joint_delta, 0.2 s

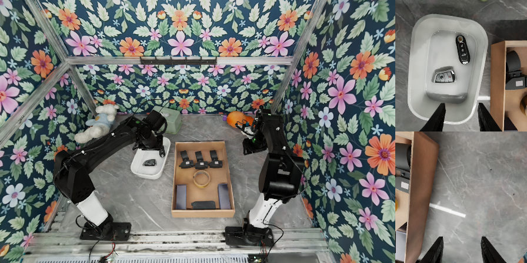R joints -7 100 87 -73 -8 -27, 337 -327 142, 8 13 -99, 33 -94 -9, 46. L joints -33 98 87 -63 -10 -31, 335 130 164, 33 0 -94, 1 -100 1, 42. Camera -157 -83 882, 64 1 -77, 3 -100 1

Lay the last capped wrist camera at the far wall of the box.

R495476516492492485499 L500500500500500500499
